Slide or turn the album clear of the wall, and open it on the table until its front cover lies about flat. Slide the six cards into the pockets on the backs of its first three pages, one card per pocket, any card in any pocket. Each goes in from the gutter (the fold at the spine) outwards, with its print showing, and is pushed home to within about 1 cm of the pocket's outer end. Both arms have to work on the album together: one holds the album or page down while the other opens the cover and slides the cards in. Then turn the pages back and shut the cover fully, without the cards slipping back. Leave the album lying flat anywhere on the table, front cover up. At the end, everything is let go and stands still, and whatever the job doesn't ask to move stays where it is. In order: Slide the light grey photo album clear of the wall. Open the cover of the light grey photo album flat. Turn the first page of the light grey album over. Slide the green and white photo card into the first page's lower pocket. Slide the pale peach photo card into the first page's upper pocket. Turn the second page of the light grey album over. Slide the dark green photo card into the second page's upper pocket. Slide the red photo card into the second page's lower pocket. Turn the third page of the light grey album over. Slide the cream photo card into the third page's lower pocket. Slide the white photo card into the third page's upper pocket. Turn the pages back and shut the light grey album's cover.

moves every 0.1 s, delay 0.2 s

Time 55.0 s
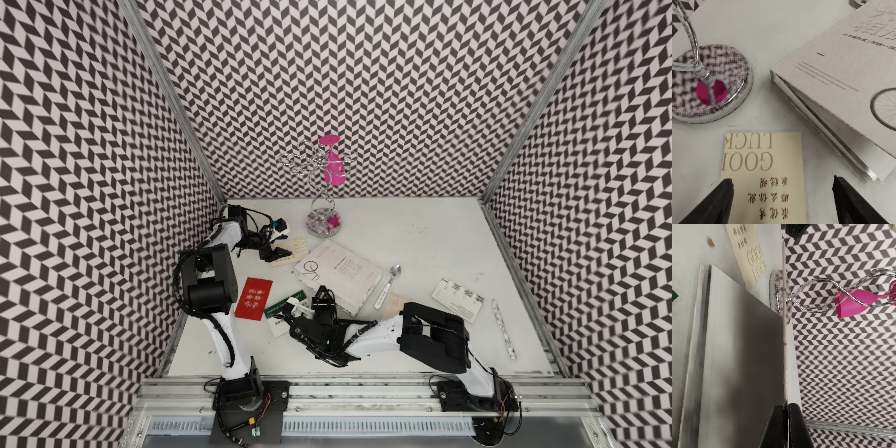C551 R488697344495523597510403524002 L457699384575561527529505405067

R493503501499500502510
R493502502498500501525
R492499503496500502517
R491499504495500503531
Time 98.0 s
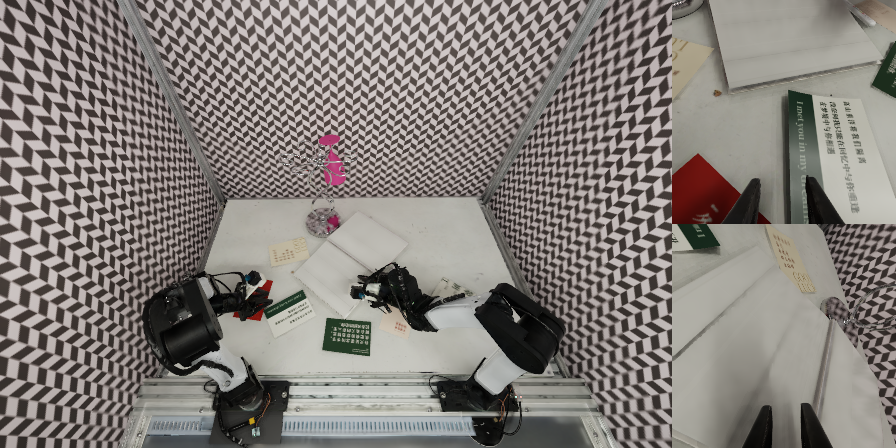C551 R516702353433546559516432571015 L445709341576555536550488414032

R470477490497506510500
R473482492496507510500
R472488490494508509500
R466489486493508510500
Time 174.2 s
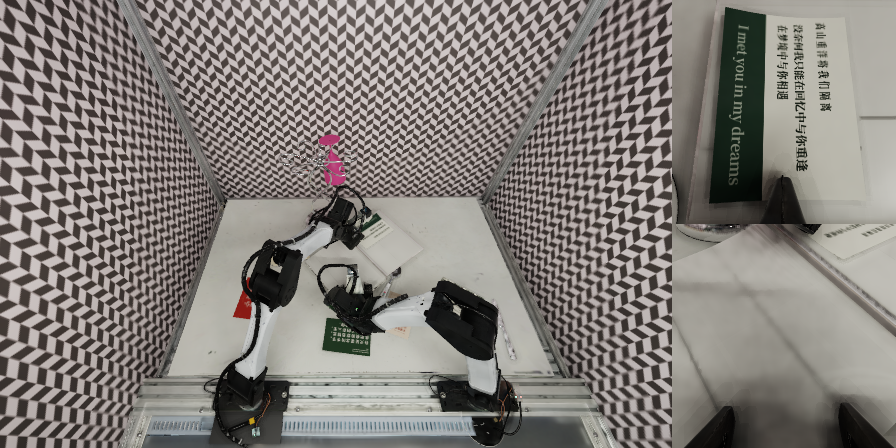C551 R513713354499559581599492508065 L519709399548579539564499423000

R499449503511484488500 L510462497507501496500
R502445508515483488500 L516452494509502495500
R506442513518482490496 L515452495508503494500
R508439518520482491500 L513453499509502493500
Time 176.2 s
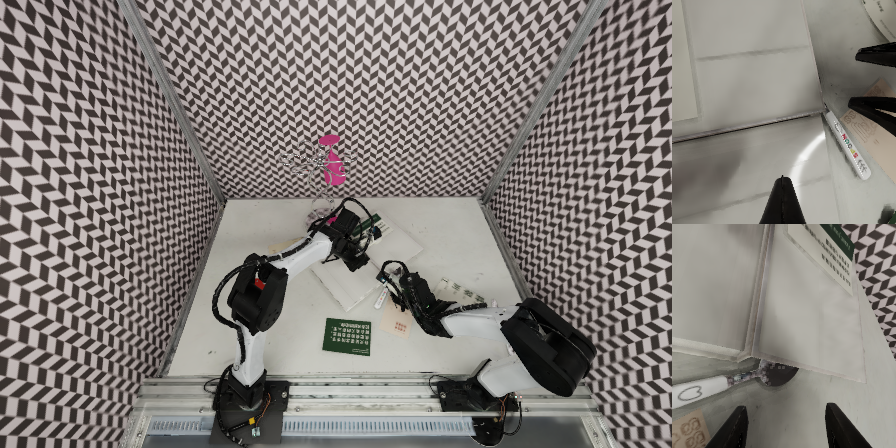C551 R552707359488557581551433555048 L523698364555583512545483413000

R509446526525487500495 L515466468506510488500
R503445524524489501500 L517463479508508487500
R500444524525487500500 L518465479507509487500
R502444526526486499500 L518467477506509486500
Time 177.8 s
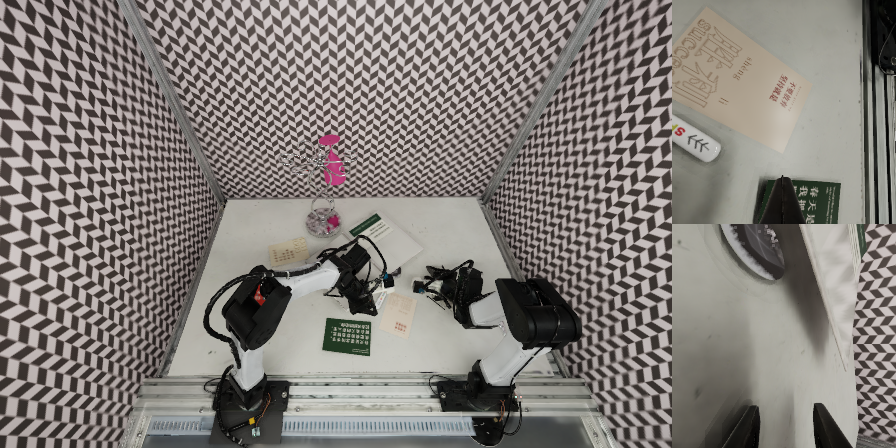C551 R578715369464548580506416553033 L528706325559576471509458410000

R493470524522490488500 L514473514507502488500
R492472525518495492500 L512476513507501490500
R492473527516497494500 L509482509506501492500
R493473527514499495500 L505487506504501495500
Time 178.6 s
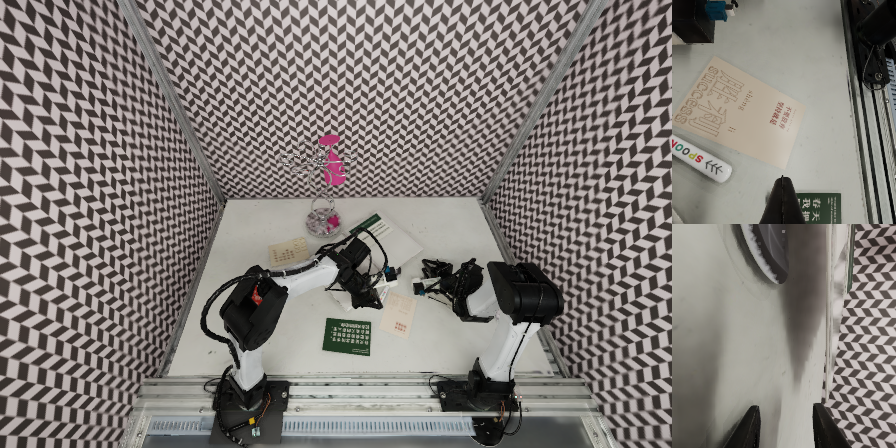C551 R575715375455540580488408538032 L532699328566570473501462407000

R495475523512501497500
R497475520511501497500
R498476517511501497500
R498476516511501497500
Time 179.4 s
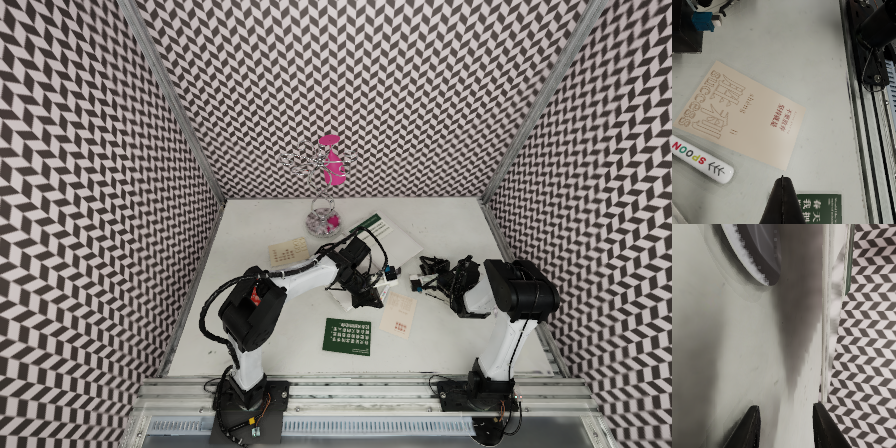C551 R574715379455539580487408537032 L532699328566570473501463407000

R501480509509500499500
R500482506507500499500
R499485504506500500500
R500488503504500500500
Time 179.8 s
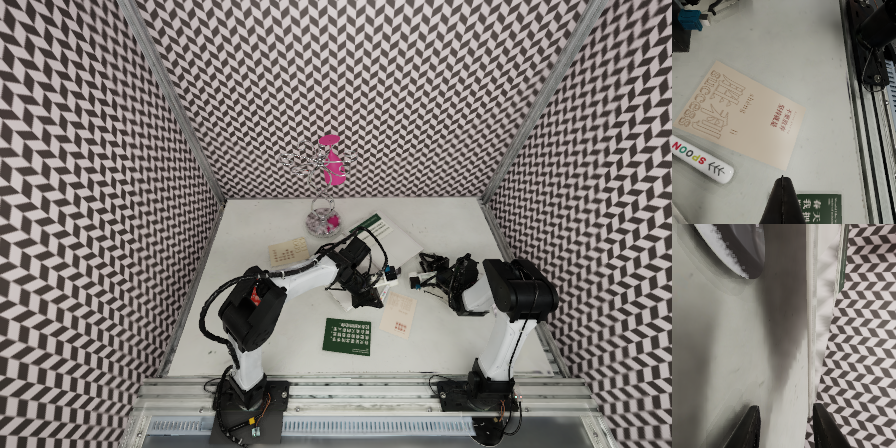C551 R574712381457536582485407533032 L532699328566570473501463407000

R499492502
R500497501
R500499500
hold
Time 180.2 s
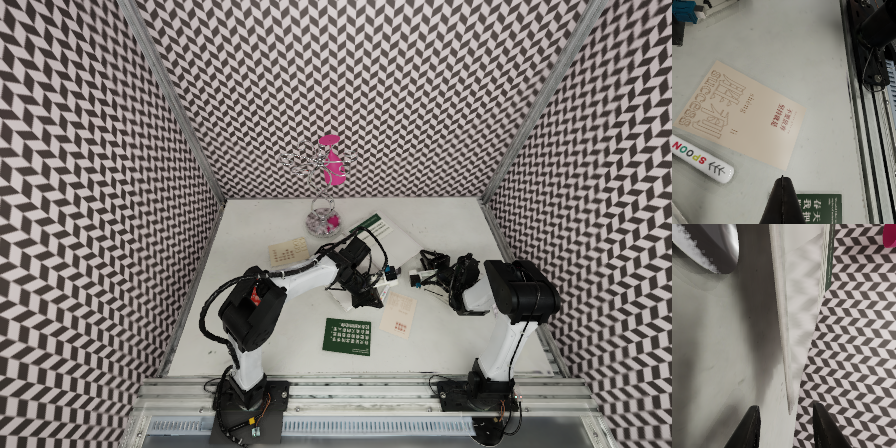C551 R574709382457533584485406529032 L532699328566570473501463407000

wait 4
R498501503
R496501507
R494502511
R493505512498501501500
R494509511497502501500
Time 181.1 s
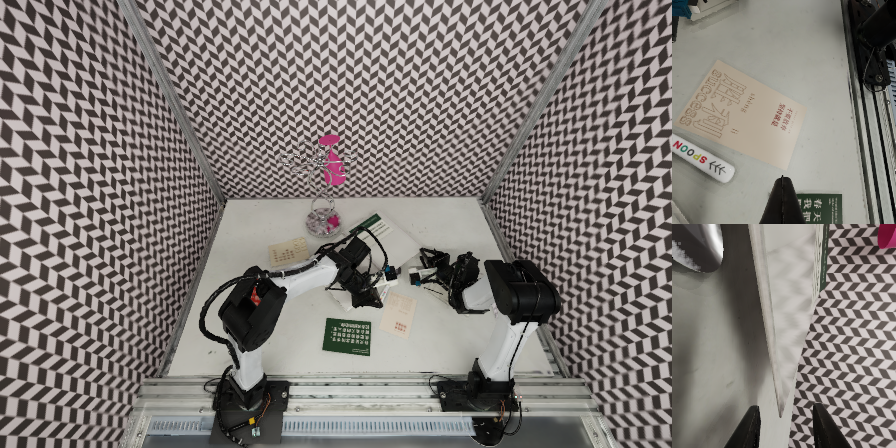C551 R573707384456531584484405527032 L532699328566570474502463407000

R495514510495503501500
R498518506494503500475
R500518502494502500475
R501518499494502500488
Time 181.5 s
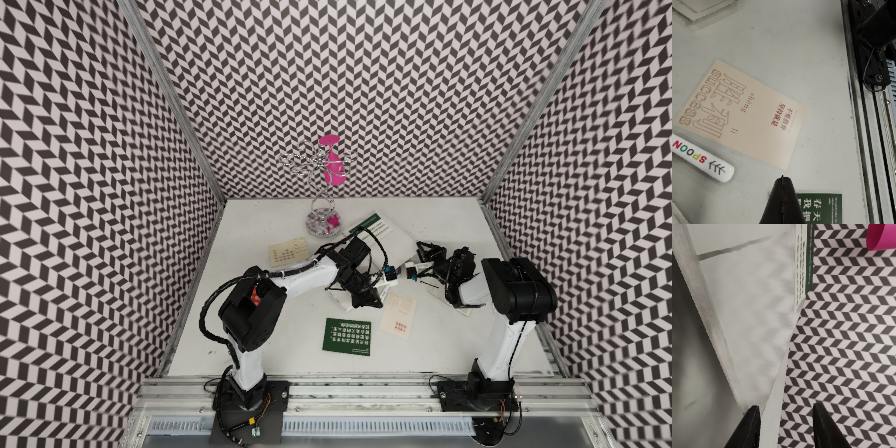C551 R571704388456528585485404524026 L532699328566570473502463407000

R502518498494502501500
R502517498494502501500
R501517498494501501500
R501514498495501500500
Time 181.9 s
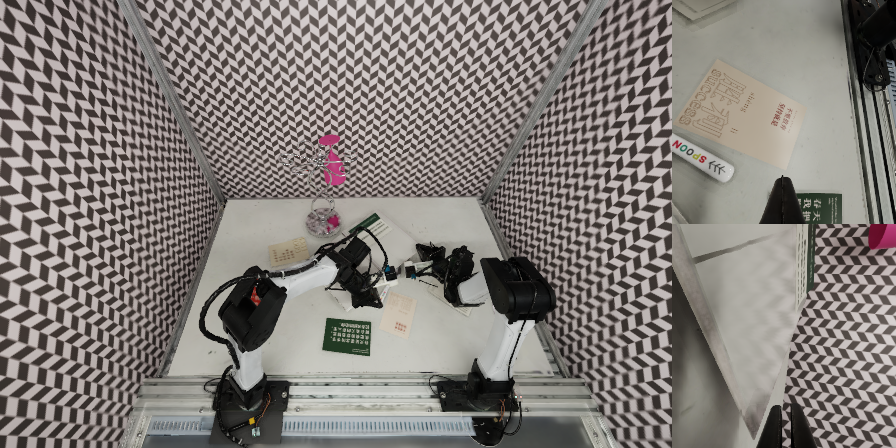C551 R570705388457529585485404524004 L532699328566570473502463407000

R500509499497500500500
R496506503498498500500
R492506506498495500500
R488504508498493500500
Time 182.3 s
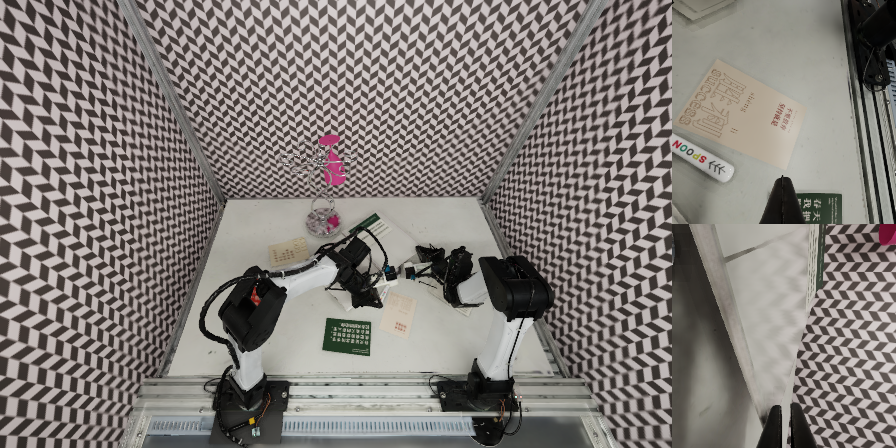C551 R571708388457531585485405527004 L532699328566570473502463407000

R485503507499491500500
R482504506498490500500
R481506504498489499500
R481506504498488499500
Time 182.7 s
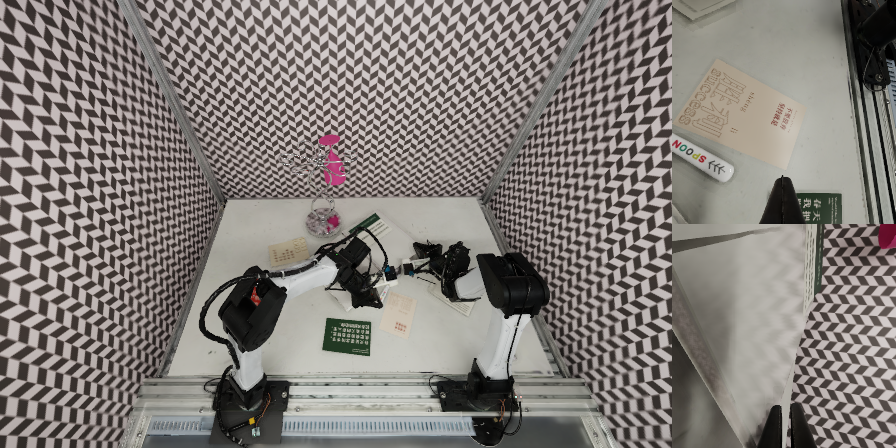C551 R569707392454531584485405527004 L532699328566570473502463407000

R481506503498488499500
R486507500498491499500
R486507499498491499500
R487507498498491499500
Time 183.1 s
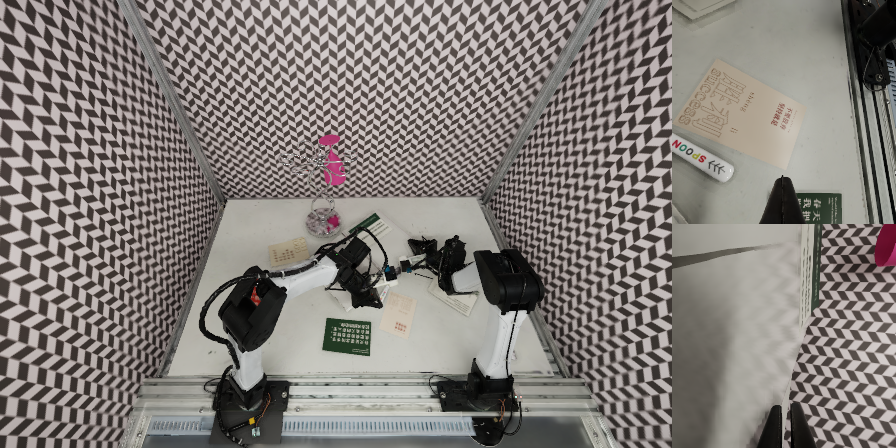C551 R564707396448530580483405525004 L532699328566570473502463407000

R486506499498491499500
R486506499498492499500
R486506499498492499500
R487507499498492499500
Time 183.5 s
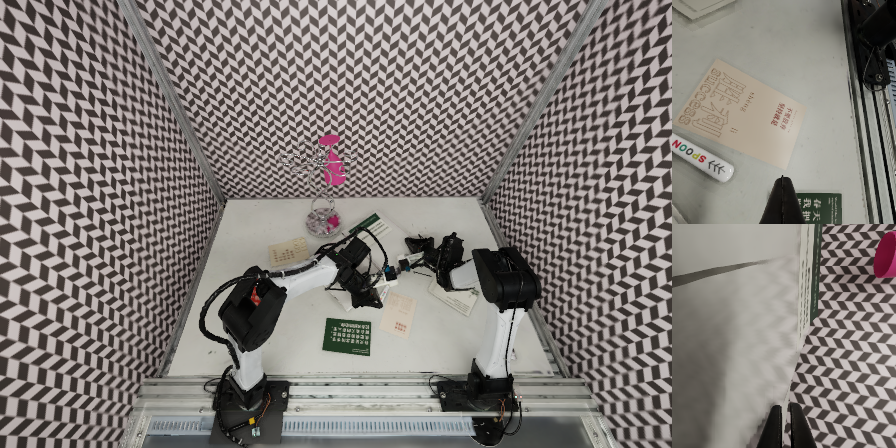C551 R562707397444531577482405525004 L532699328566570473502463407000

R488507499498492499500
R491507497498494499500
R493506495498495499500
R494506494498496499500
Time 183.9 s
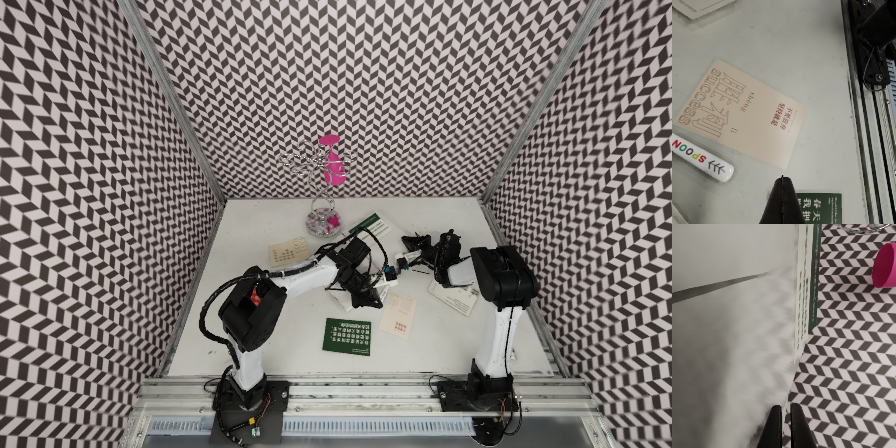C551 R559707399441531575481405524004 L532699328566570473502463407000

R495506494498496499500
R495506494498496499500
R495506494498496499500
R495505495498496499500
R496504496499497500500
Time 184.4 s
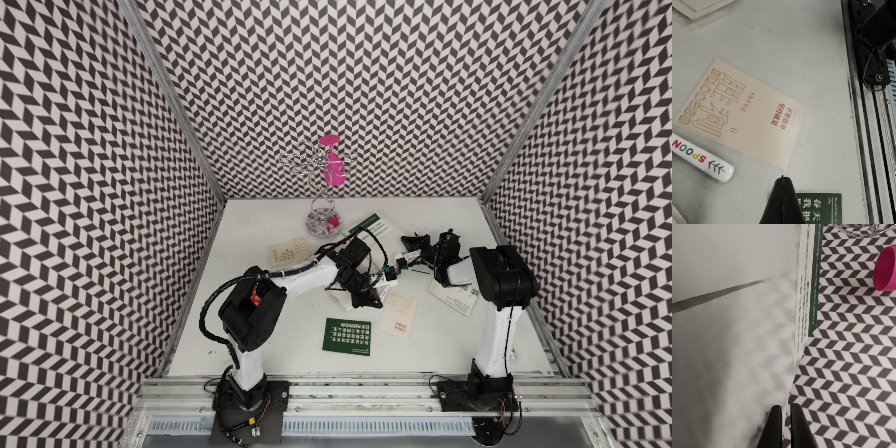C551 R559708399440531574480405524004 L532699328566570473502463407000

R498502498
hold
hold
hold
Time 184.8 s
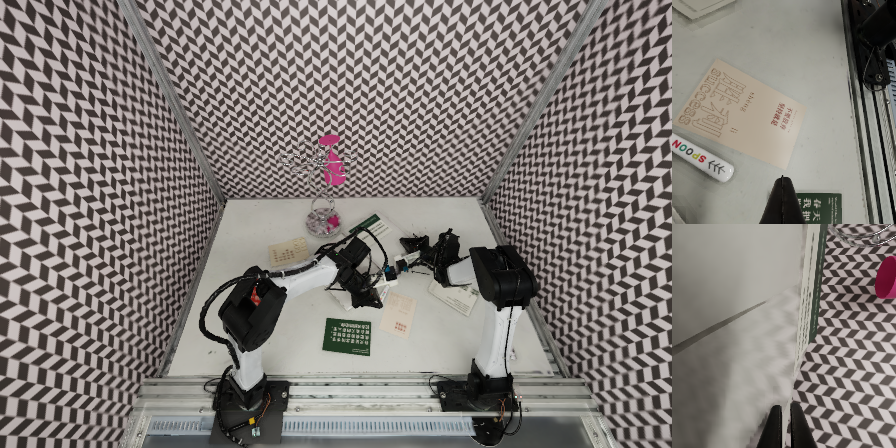C551 R558709398438532572479405525004 L532699328566570473502463407000

hold
hold
hold
hold
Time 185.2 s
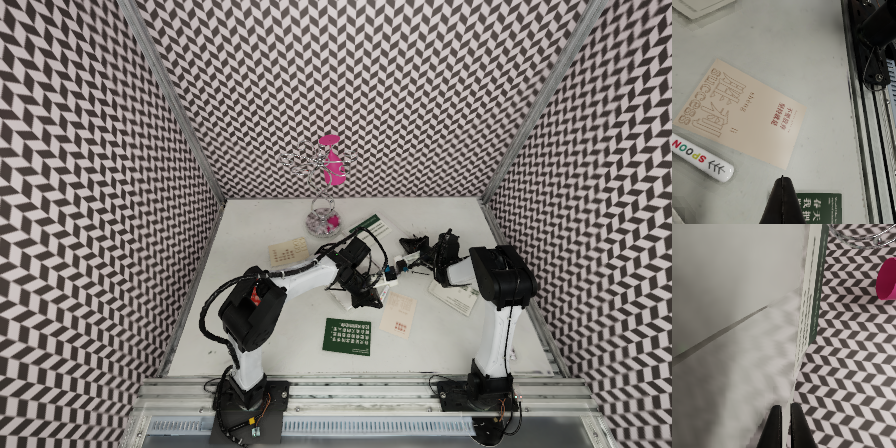C551 R557709398438533571479405525004 L532699328566570473502463407000

R501484500
R501469500
R508469488501504500508
R516470476503507500508
R523481465502509500500
R521488475502509501500
R524481481506511501507
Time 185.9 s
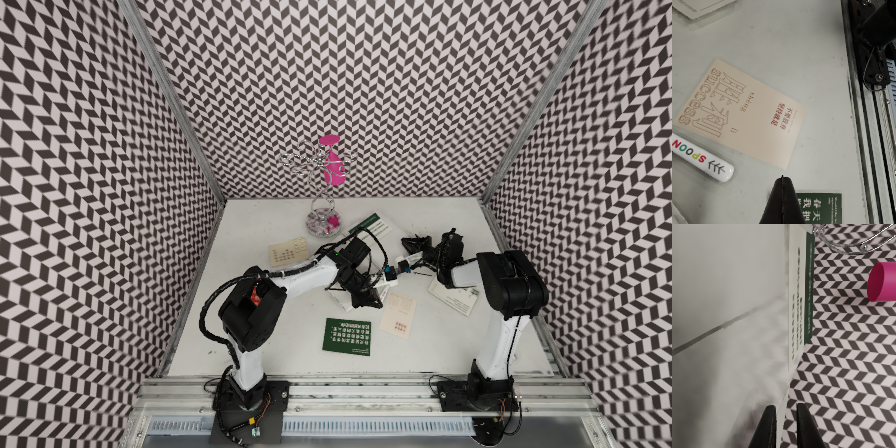C551 R558705391438535571479406528012 L532699328566570473502463407000

R527478479508512501507
R531479470507514501500
R526481479506512501500
R524485484508509501514
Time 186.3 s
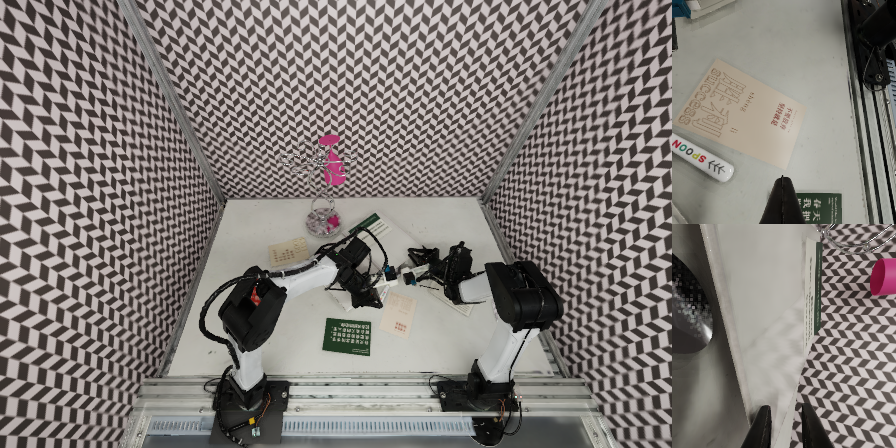C551 R563706381443536574481407531018 L532699328566570473502463407000

R523488488509506500514
R521491487508505500507
R512493495509503500500
R504495503510501500500
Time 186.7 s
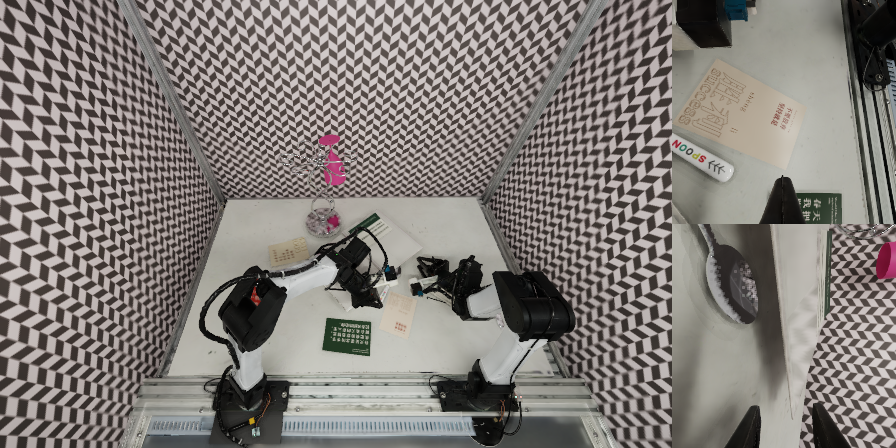C551 R570708372449537577484407534032 L532699328566570473502463407000

R502495505509501500500
R500493508508501500500
R498486512508501500500
R498487515508501500500
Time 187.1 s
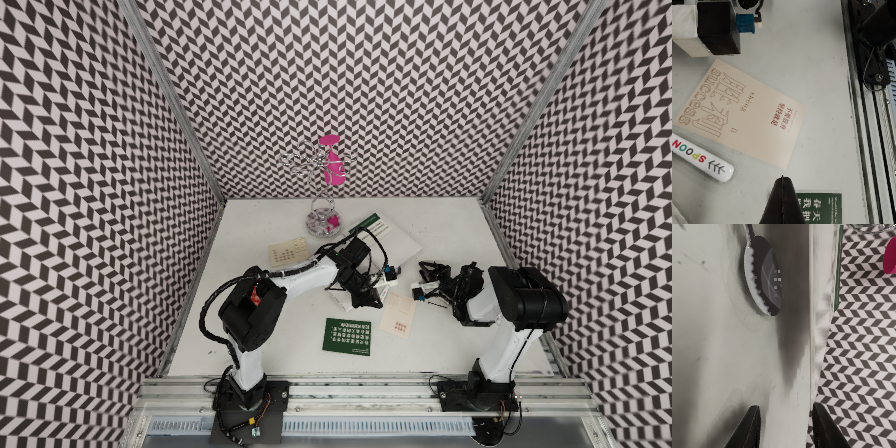C551 R571712371449536578484407533032 L532699328566570473502463407000

R498487515507501500500
R499487514506502500500
R499487513506503500500
R499488514506503500500
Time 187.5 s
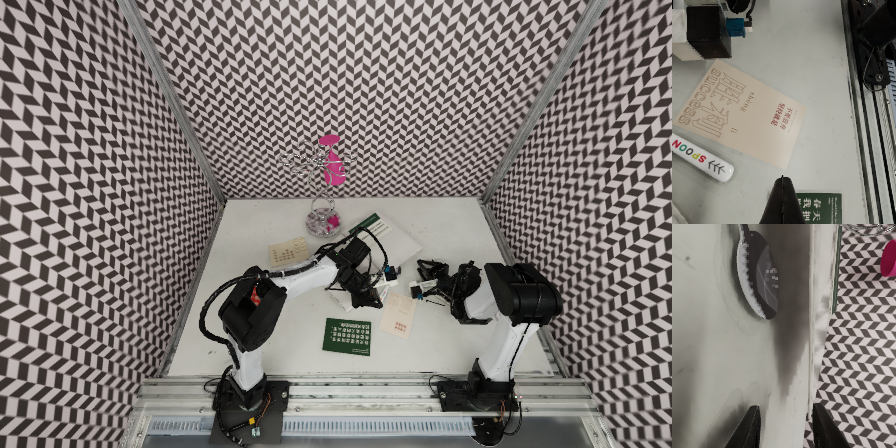C551 R570712373448535578484406531032 L532699328566570473502463407000

R499489514505504500500
R502488512505504500500
R503487510505504500500
R505488508505504500500
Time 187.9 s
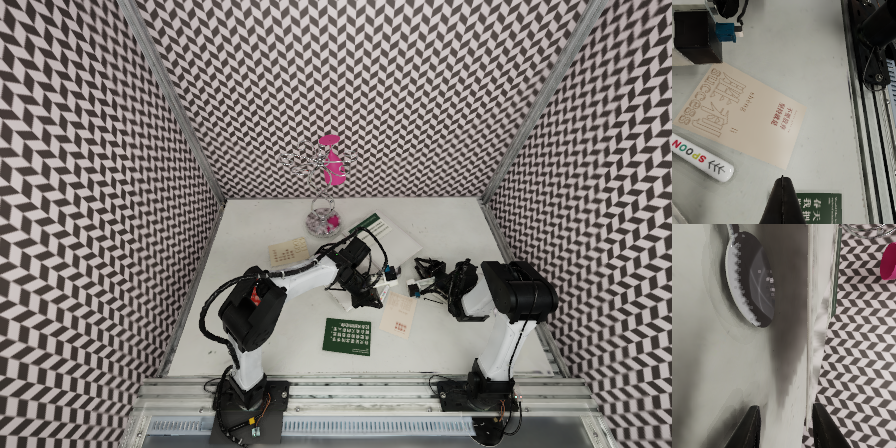C551 R568712376448534578483406530032 L532699328566570473502463407000

R505489507504504500500
R505489507504503500500
R504489507504503500500
R504489506504503501500
